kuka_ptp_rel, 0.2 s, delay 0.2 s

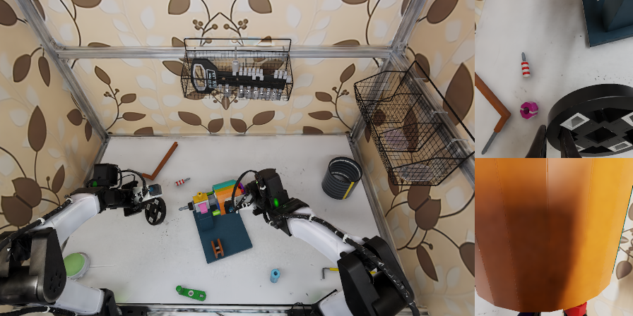R joints 30 84 48 -3 -1 -83, 358 -94 151, 68 41 -61, 59 20 78, 20. L joints 3 87 51 -25 28 78, 350 243 104, 44 -45 -78, -90 -24 -38, 12. Camera -112 -78 901, 63 3 -78, 2 -100 -2

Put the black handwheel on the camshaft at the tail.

R: PTP_REL {A1 0.00, A2 0.05, A3 -0.09, A4 0.14, A5 0.00, A6 0.00}
R: GRIP(0.0)
L: PTP_REL {A1 1.00, A2 -2.92, A3 -5.40, A4 8.21, A5 6.44, A6 -0.65}
L: GRIP(0.0)
